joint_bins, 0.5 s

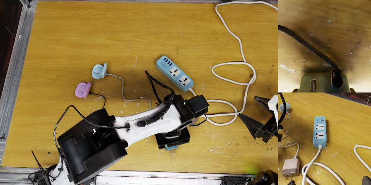R joints -30 46 23 -27 -65 -47, 228 -257 159, 67 66 -34, 70 -71 -1, 73. L joints -61 119 83 -57 18 -75, 134 -39 21, -30 -8 -95, 26 -97 0, 54. Camera 49 59 793, 33 2 -95, 3 -100 -1

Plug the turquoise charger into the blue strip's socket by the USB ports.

128 128 128 128 128 128 195 128 130 131 125 128 128 61
